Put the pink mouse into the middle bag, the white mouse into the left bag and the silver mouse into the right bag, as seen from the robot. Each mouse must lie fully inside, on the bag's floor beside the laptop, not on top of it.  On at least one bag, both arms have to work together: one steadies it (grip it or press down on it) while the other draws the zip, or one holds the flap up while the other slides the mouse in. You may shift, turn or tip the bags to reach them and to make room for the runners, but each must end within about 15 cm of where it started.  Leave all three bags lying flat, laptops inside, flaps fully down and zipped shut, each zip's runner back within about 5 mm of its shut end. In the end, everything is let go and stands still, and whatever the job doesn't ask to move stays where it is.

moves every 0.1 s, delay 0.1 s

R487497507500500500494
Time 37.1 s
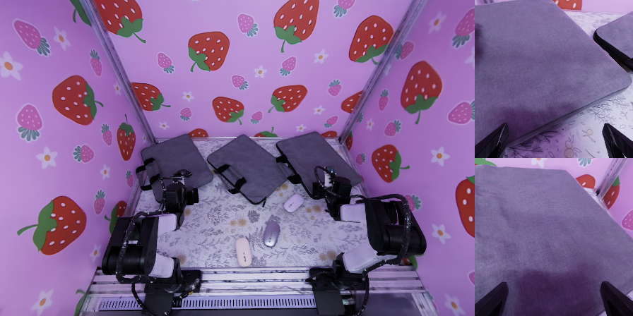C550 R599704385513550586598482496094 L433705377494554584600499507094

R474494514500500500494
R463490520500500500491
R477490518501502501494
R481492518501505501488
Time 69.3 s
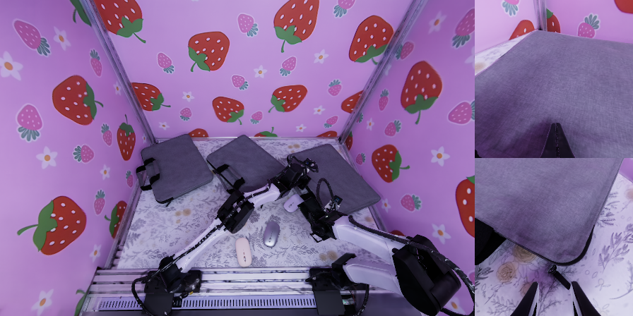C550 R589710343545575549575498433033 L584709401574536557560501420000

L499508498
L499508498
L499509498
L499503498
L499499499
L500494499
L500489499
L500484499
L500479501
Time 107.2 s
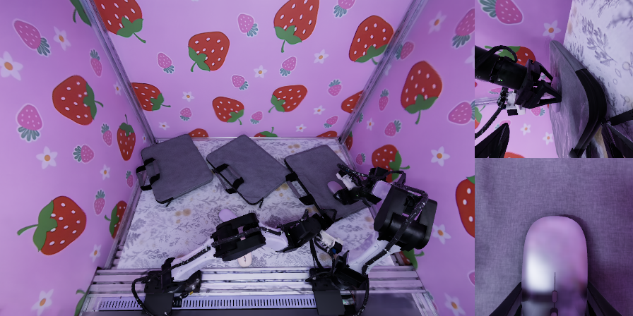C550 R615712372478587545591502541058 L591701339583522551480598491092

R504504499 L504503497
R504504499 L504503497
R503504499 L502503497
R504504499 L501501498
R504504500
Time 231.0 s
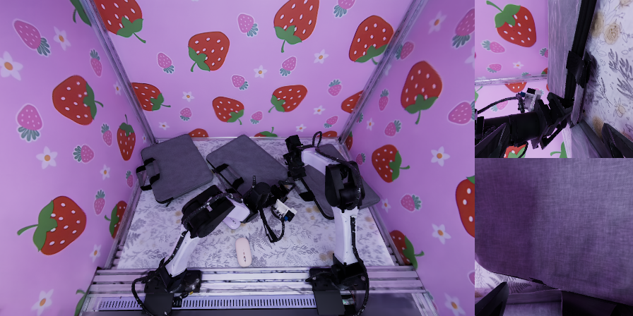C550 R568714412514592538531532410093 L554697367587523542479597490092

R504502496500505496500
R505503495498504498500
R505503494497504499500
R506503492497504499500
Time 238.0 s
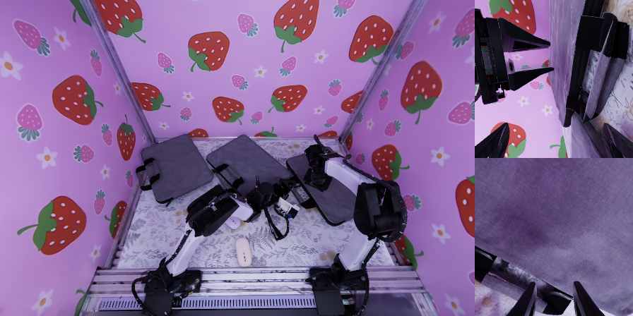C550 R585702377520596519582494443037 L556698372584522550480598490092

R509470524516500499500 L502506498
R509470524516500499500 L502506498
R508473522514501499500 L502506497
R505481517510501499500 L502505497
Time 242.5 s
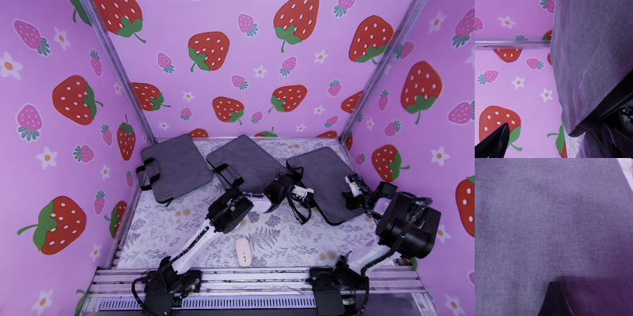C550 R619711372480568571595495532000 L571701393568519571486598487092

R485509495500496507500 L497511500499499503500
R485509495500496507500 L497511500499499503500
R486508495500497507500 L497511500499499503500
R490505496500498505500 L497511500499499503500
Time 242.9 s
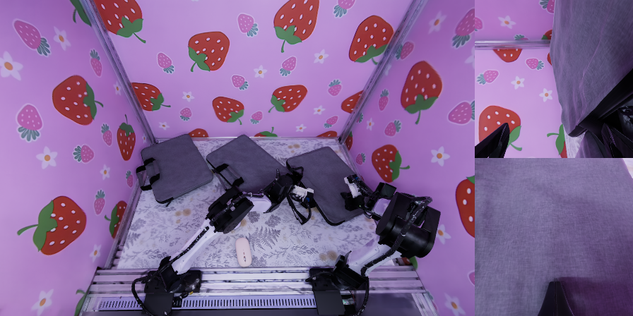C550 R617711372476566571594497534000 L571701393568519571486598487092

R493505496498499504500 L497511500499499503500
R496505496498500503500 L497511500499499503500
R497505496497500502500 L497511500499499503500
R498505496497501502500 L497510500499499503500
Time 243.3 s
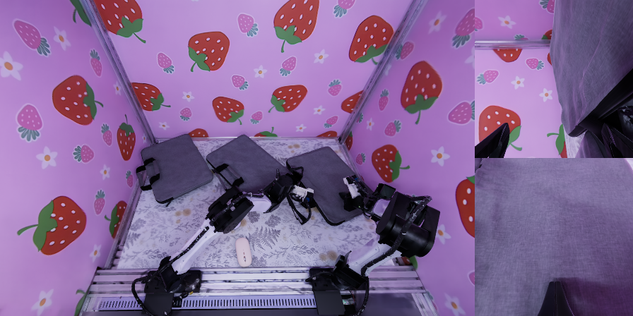C550 R616711372473564572593499536000 L571701393568519571486598487092

R499505496497501501500 L497510500499499503500
R499505496497501501500 L497511500499499503500
R499505496497501501500 L497511500499499503500
R499505496497501501500 L497510500499499503500
R499505496497501501500 L497510500499499503500
R499504497 L497510500499499503500
R500504498 L497511500499499503500
R500504498 L497510500499499503500
R500504498 L497511500499499503500
R500504498 L497511500499499503500
R500503498 L497510500499499503500
R500503498 L497510500499499503500
R500503498 L497510500499499503500
R499503498 L497510500499499503500
R499503498 L497511500499499503500
R499502498 L497510500499499503500
R500502498 L497510500499499503500
R500502498 L497510500499499503500
R499502498 L497510500499499503500
R499502498 L497510500499499503500
R499502498 L497510500499499503500
R500502498 L496503498499499503500
R499502498 L495495496499499503500
R500502498 L493488494499499503500
R500502498 L492482491499499503500
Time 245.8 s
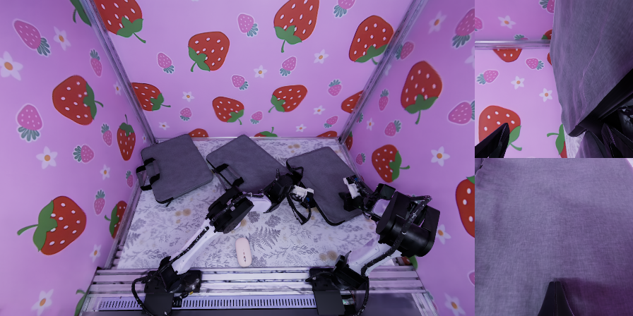C550 R616711372473564572594500535000 L570702393568520571486598486092

R500494498 L488478484499502502500
R499487498 L489472474501506499500
R498480498 L491466466502510497500
R499474500 L494462463503512495500
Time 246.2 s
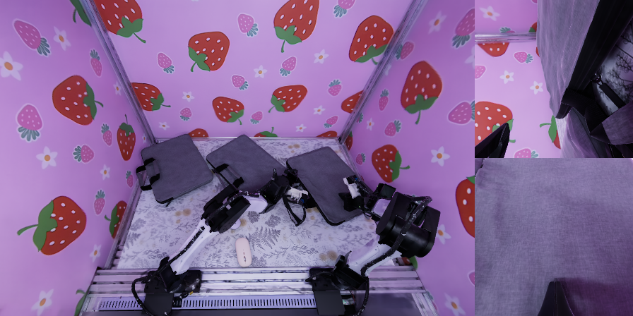C550 R615711370472567569594503535000 L560708390563532571475595479092

R489469504503500498510 L500445462506514490500
R480465508506499497510 L500444460507515489500
R470462511510499496518 L498442458507515487500
R468458514513499495511 L497441457508515486500
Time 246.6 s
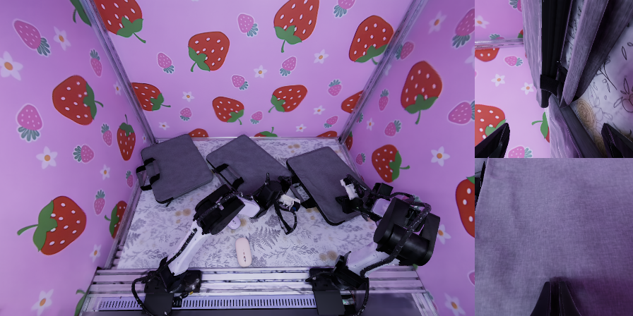C550 R607711365470574561594510534014 L553709381566537565471593478092

R469457519515500495516 L496439456509514485500
R470456523517500495510 L496438457509514485500
R469460526516500496511 L496437457509514484500
R468463528515501496506 L496436457510514484500
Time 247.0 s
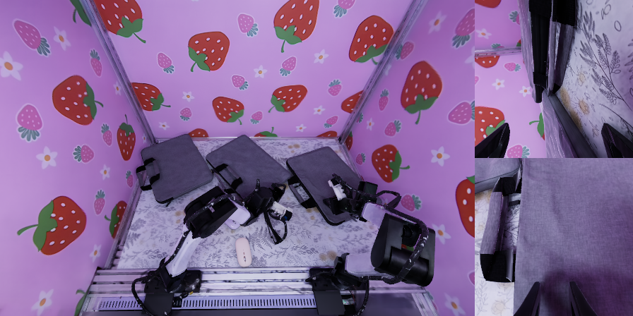C550 R593709362471576558593509535031 L544709370571539559468592477092

R481463530517501496508 L505435468511511483500
R480464532517502497505 L506434469511511483500
R476464534518502497500 L504433467511512482500
R479462535519500498506 L507433471511511482500
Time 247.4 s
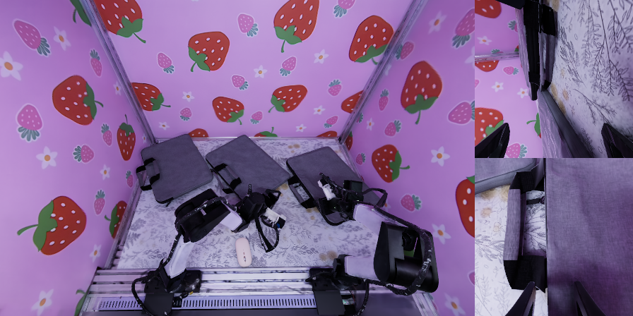C550 R584710362473580553593508535039 L537709362572541556466591477092

R489460535521500499506 L515432479512510481500
R501459535522502501500 L523432488513509481500
R502458535523501501500 L524432490513508481500
R500458535523499501500 L524432490512508481500
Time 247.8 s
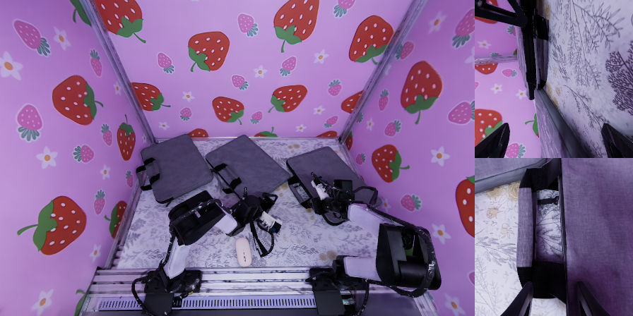C550 R581711362475582552594507534044 L535709359573542554465591477092

R499458534523499501500 L523432490512508480500
R487462534520498501500 L521435492512507481500
R478468531517498501500 L516445496511504483500
R473476527512498500500 L510461500508502488500
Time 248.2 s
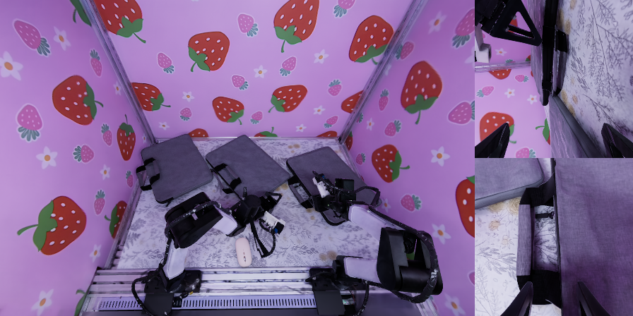C550 R579706365475577558594504535044 L539698356580531551473595484092

R481480524511499500500 L505476502505500492500
R487481525510501499505 L502485503503500495500
R489483524510502499505 L501490503502499497500
R488483524509501499500 L501493502
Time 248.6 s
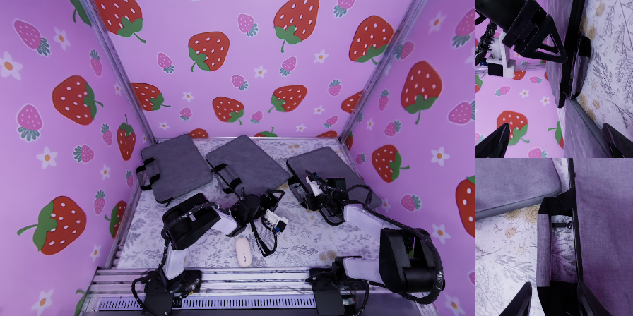C550 R574706366474577558593504536049 L541693356582524551479597488092

R487482523510501500500 L500497502
R489482524510501500500 L500499502
R489483523510501500500 L500500502
R489483523510500500500 L500500502
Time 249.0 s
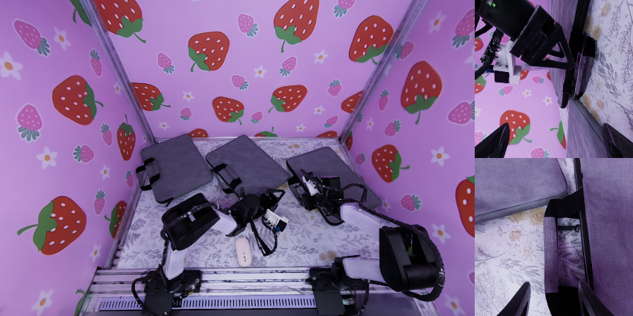C550 R570707367475578557593503536049 L541692356583523551480597489092

R489482523510500500500
R491481523510500501500
R493481523510500501500
R495482522510500501500
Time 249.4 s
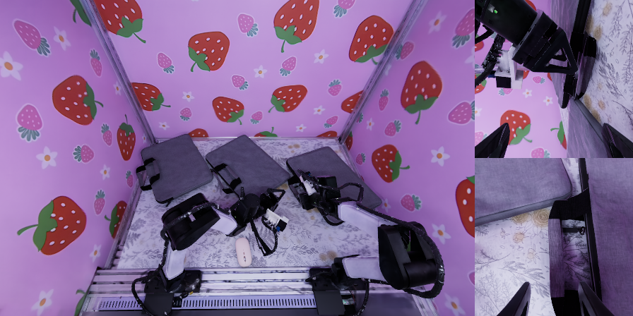C550 R569706367476578557593503536049 L541692357583523551480597489092

R495483521510500501500
R495483520510500501500
R495482520510500501500
R495483519510499501500
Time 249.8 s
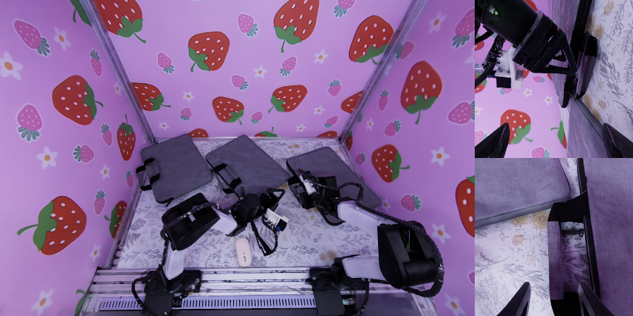C550 R568706369476577559593502536049 L541692357582523552480597489092

R497486515508500501500
R498492509505500500500
R499496505
R499498502
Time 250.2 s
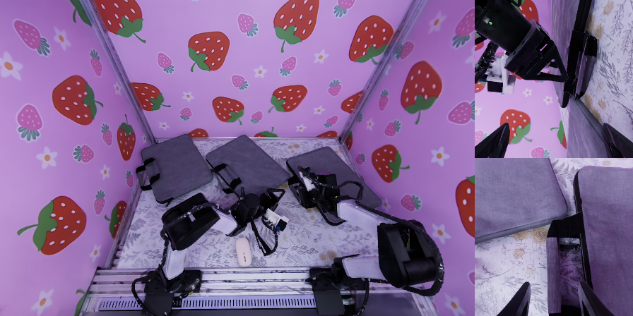C550 R567702372475573564593500536049 L541692357582523552480597489092

hold
hold
hold
R499512502
R498523506
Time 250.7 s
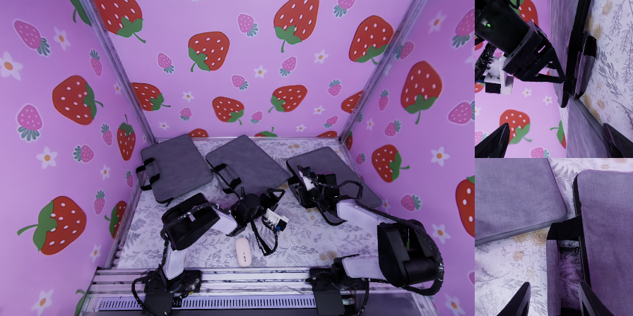C550 R567702373475573564593500536049 L541692357582523552480597488092

R497532507
R498534505
R499527502
R500520501
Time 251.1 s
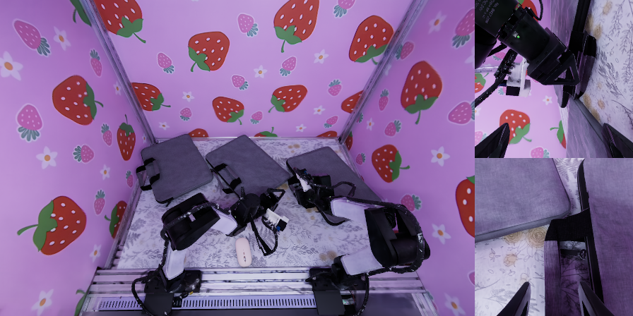C550 R567712376476574562593500536049 L541692357582523552480597488092

R500516499
R500517497
R501520495
R501521494
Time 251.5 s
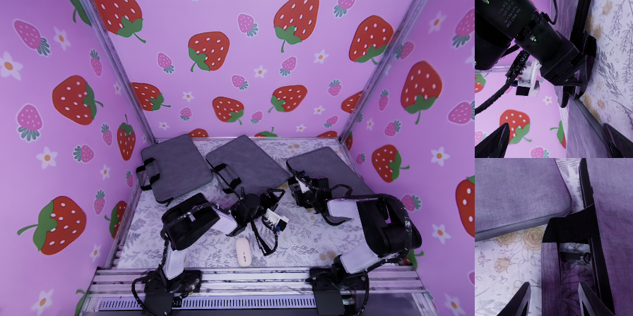C550 R566716377475573564593500536049 L541692357582523552480597488092

R501516494499500500494
R501510494500500501494
R502509492498500500488
R502508492498500500488
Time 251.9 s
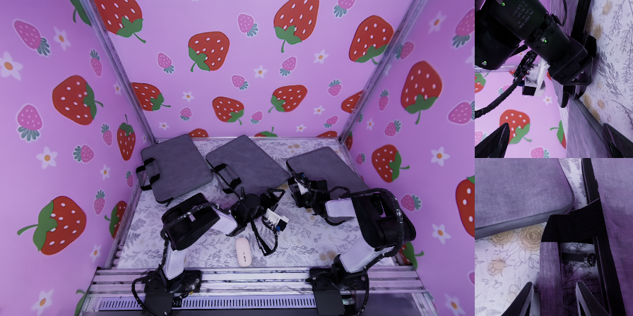C550 R566718378475572565593499536040 L541692357582523552480597488092

R502509491497500500488
R502509491497500500488
R502508492497500500488
R501506495498500500488
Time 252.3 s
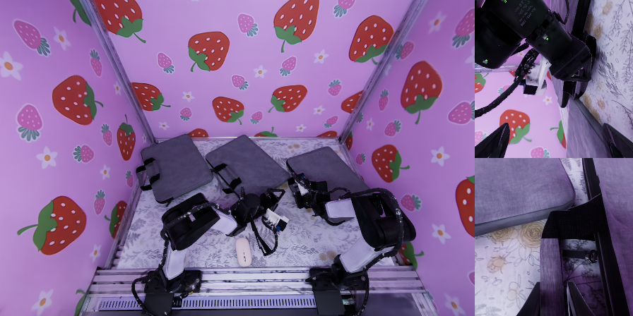C550 R566719376475572564593499536021 L541692357582523552480597488092

R499503497499500501488
R499503497499499501489
R499503497499499501490
R499503497498499501494
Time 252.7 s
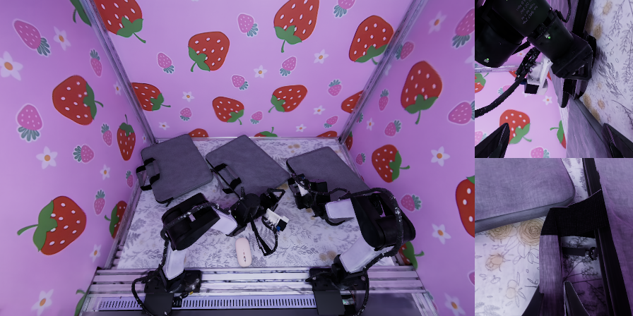C550 R566719376476572565593499536019 L541692357582523552480597488092

R498503497498499501494
R497497496498499501494
R495491496498499501504
R494486495
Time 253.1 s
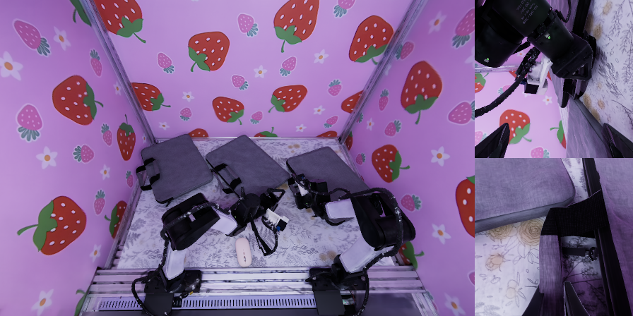C550 R566719376475572565593499536019 L541692357582523552480597488092

R495480495
R495476498
R496474500
R497475503
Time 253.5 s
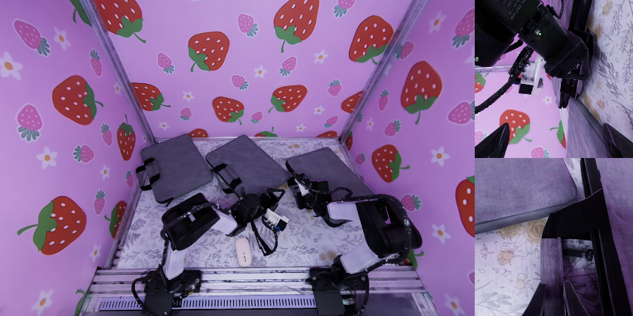C550 R566715375474573563593501537019 L541692357582523552480597488092

R497476504
R497481507
R496483509
R495485511
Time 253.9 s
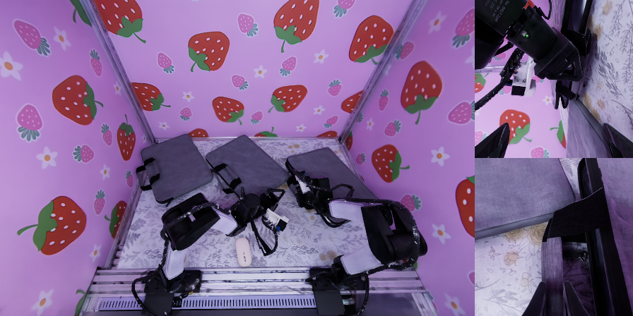C550 R566713375474574562593502536019 L541692357582523552480597488092

R494485513503500499500
R495486513503500499500
R496486512504500499500
R497486511504500499500
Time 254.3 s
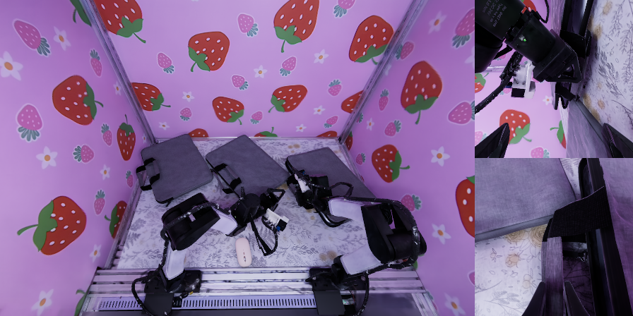C550 R565712375474575561593502536019 L541692357582523552480597488092

R497485511505500499500
R497486511505500499500
R497486511505500499500
R497486510504500499500
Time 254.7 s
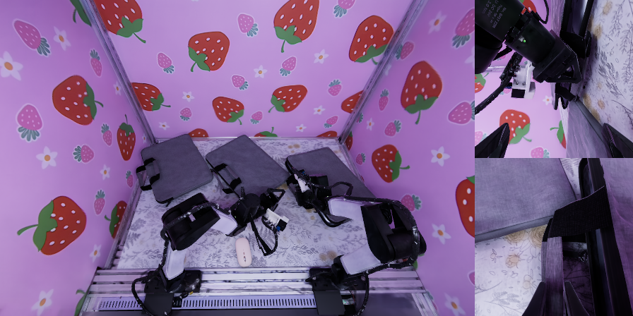C550 R565712376475575561593502536019 L541692357582523552480597488092

R498487509504500500500
R499489508504500500500
R500491506504499500500
R500492506504499500500
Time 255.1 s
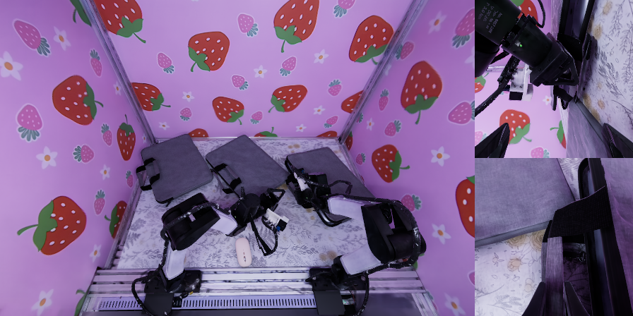C550 R564711377475575561593502536019 L541692357582523552480597488092

R500492506504499500500
R500492506504499500500
R500492506504499500500
R500493505504499500500
R500494504504499500500
R499495504503499500500
R498496503
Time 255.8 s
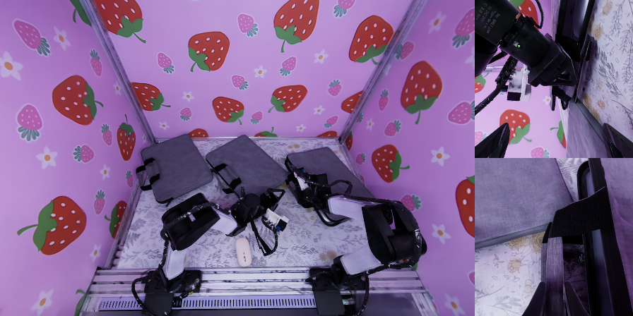C550 R564710377475574562593501536019 L541692357582523552480597488092

R498497502
R499498502
hold
hold
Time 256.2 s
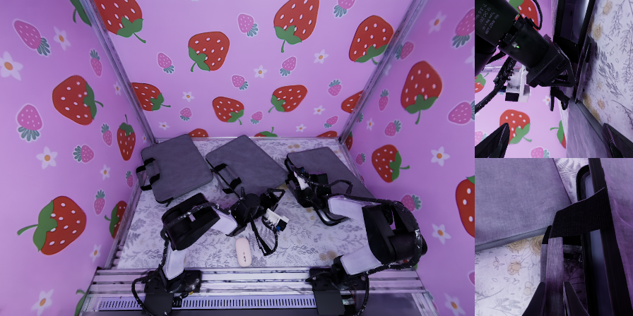C550 R564709378475573563593500536019 L541692357582523552480597488092

hold
R498501500499500505500
R497502500497500510500
R495503499495500514500
R495504499494500517500
R495505499493500518500
R495507499492500518500
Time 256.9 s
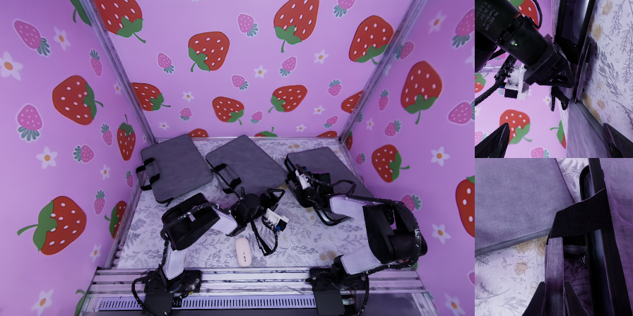C550 R563709377465572560592514536019 L541692357582523552480597488092

R495507499492500518500
R495508499492501518500
R494508498492501519500
R494508498492501519500
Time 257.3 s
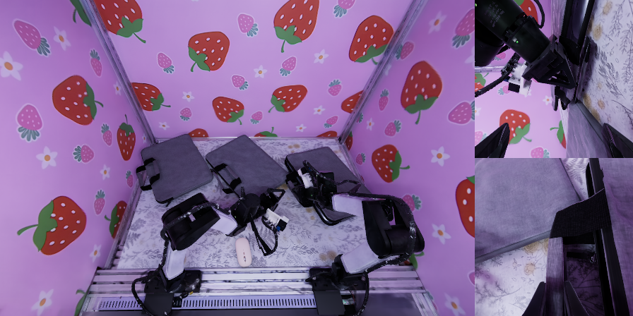C550 R562709377454569556589530535019 L541692357582523552480597488092

R495506498493501514523
R496505499495501510523
R497507496494502506515
R501519487488503504500
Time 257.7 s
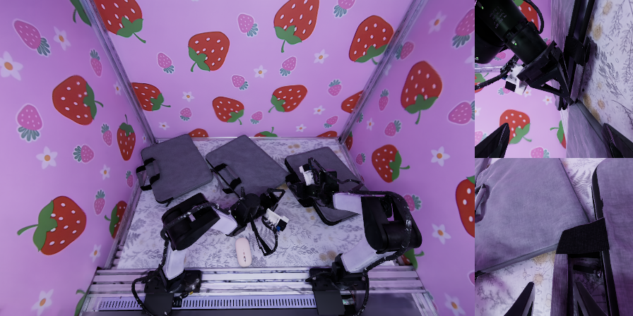C550 R560704382446559560584535541041 L541692357582523552480597488092

R503527481484504503500
R503528480483504503500
R503528480484503502500
R502526481485503502500
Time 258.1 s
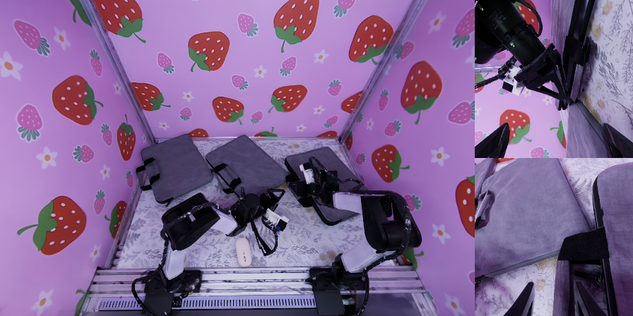C550 R561706381446560559584538538041 L541692357582523552480597488092

R502521483488502501500
R501515487492501500500
R501508492496500500500
R501504496
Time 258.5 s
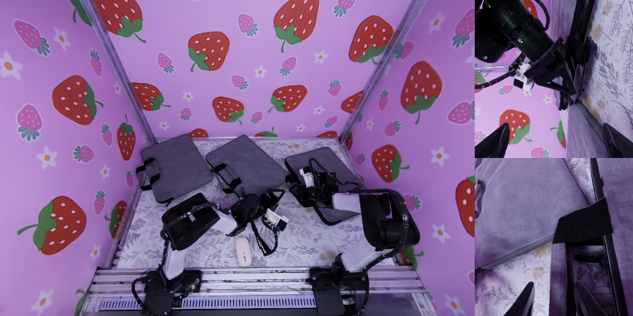C550 R561710377446565554584543533041 L541692357582523552480597488092

R500502499
R500501499
hold
hold
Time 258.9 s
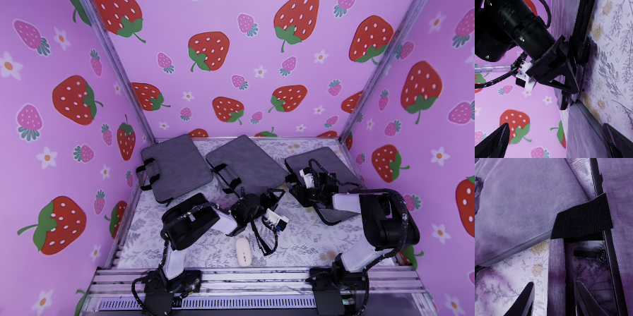C550 R561711377446566553584543532041 L541692357582523552480597488092

R500498501
R500498502
R500498502
R500498502
R500498502
R500498502
R504486502
R508475502
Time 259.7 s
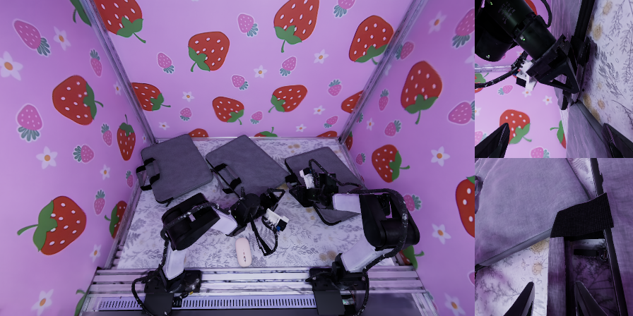C550 R561711376446566553584544532041 L541692357582523552480597488092

R515465502502500498500
R518458502504499497500
R527467498506499492494
R534479493507499487494
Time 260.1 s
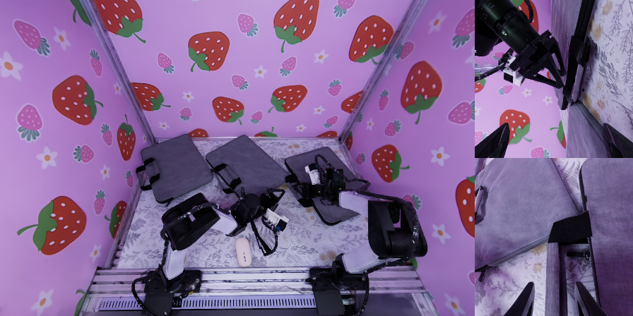C550 R568701378449565556586540532039 L541692357582523552480597488092

R529490491506499487492
R532492492507499484488
R537494492509499482488
R535496492508500483493
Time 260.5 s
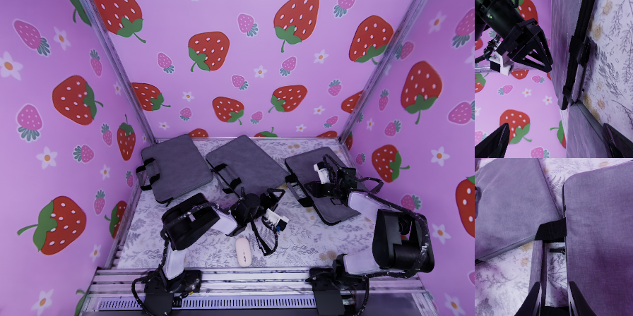C550 R578698376456566561590527534023 L541692357582523552480597488092

R538496491508500482488
R539495492509500480489
R535496492508500482494
R537498492506500486495
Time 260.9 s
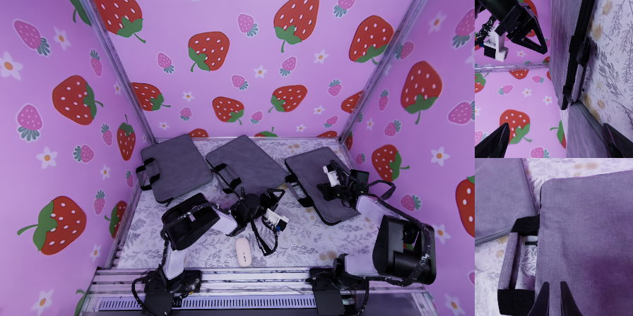C550 R590697374468566568593511534011 L541692357582523552480597488092

R538499493504499490500
R544500492502499493500
R541504493501497496496
R537505495501495498500
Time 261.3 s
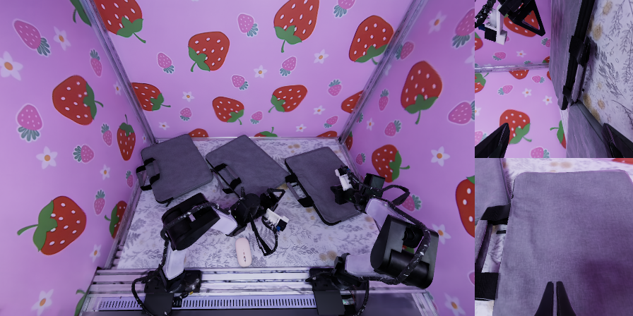C550 R605698371476567570595503531000 L541692357582523552480597488092

R525503497502494499500
R511509499502494499500
R500513501502494499500
R497511502502495500504
